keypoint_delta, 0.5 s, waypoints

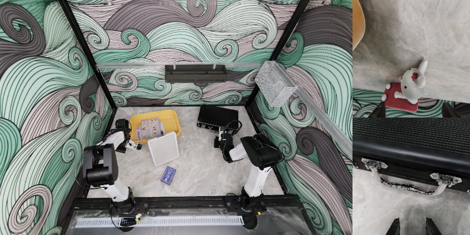R 300 865 549, 2 52 85, 100 -2 -1, 29. L -350 821 456, -37 91 21, -14 17 -98, 61. Camera 891, 0 76 65, 100 0 0

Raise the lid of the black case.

R505505509556468519544470498 L500500500499501495501499504
